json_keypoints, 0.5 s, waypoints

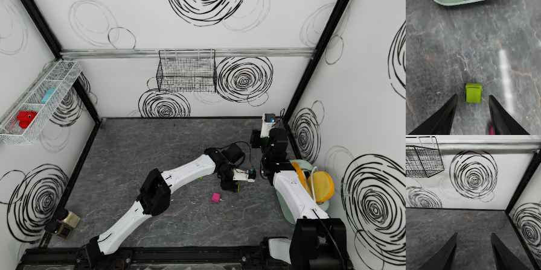R 429 -303 265, 97 0 -24, 0 -100 0, 56. L 284 -210 45, -7 -44 -89, -99 15 0, 56. Camera -119 -55 881, 64 -1 -77, -1 -100 1
{"right": {"points": [312.3, -303.3, 294.7, 428.5, -264.6, 265.4, 428.8, -340.9, 265.3]}, "left": {"points": [292.5, -157.2, 152.6, 246.8, -204.5, 45.4, 321.5, -215.9, 45.2]}}

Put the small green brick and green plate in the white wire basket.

{"right": {"points": [312.4, -303.3, 294.8, 428.5, -264.6, 265.5, 428.8, -340.9, 265.4]}, "left": {"points": [294.7, -160.4, 129.2, 247.4, -207.6, 22.5, 322.0, -220.0, 21.8]}}
